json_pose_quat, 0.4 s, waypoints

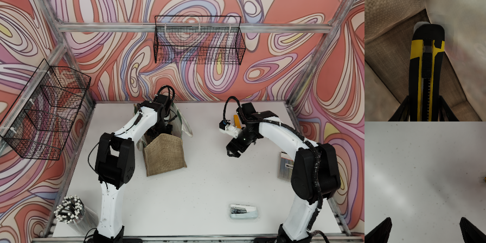R 376 -176 101, 15 19 -97, 76 -65 -1, 92. L 431 148 91, 15 -7 -99, -21 -98 3, 36. Camera -117 60 888, 63 0 -77, 0 -100 0
{"right": {"position": [0.376, -0.176, 0.101], "rotation": [0.056, -0.903, -0.412, -0.108], "gripper": 0.092}, "left": {"position": [0.431, 0.148, 0.091], "rotation": [0.025, 0.991, -0.105, 0.081], "gripper": 0.036}}

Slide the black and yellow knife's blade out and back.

{"right": {"position": [0.376, -0.175, 0.101], "rotation": [0.057, -0.903, -0.412, -0.108]}, "left": {"position": [0.419, 0.149, 0.068], "rotation": [0.031, 0.991, -0.118, 0.063], "gripper": 0.033}}
